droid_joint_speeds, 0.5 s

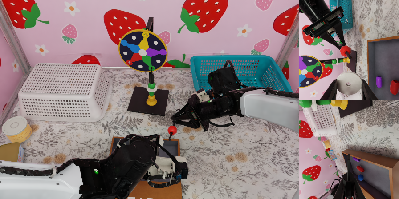R joints 16 99 62 -21 -45 52, 349 -82 131, 18 79 -59, -29 -53 -80, 14. L joints -67 82 39 13 -36 63, 237 -11 161, 81 -42 -41, -42 6 -90, 39. Camera -119 0 714, 69 1 -73, 1 -100 0

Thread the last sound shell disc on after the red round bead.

[0.16, 0.08, 0.03, 0.17, 0.09, 0.17, 1.00, -0.06, 0.35, -0.54, 1.17, -0.11, 0.10, 0.65]
